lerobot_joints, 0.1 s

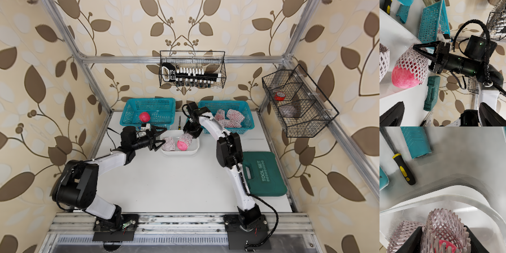R joints 26 141 131 -65 -12 54, 465 -36 75, 12 31 -94, -43 -84 -33, 50. L joints -14 90 43 27 45 -78, 375 96 192, 49 -84 -22, 13 -18 97, 93. Camera -126 -47 890, 63 1 -78, 0 -100 -1
{"right_j1.pos": 25.8, "right_j2.pos": 140.7, "right_j3.pos": 130.9, "right_j4.pos": -65.3, "right_j5.pos": -12.5, "right_j6.pos": 54.1, "right_grip.pos": 53, "left_j1.pos": -13.6, "left_j2.pos": 89.6, "left_j3.pos": 43.1, "left_j4.pos": 27.2, "left_j5.pos": 44.5, "left_j6.pos": -77.7, "left_grip.pos": 99}

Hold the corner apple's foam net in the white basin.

{"right_j1.pos": 25.6, "right_j2.pos": 139.4, "right_j3.pos": 129.5, "right_j4.pos": -63.9, "right_j5.pos": -15.4, "right_j6.pos": 61.3, "right_grip.pos": 42, "left_j1.pos": -13.6, "left_j2.pos": 89.6, "left_j3.pos": 43.1, "left_j4.pos": 27.2, "left_j5.pos": 44.5, "left_j6.pos": -77.7, "left_grip.pos": 100}
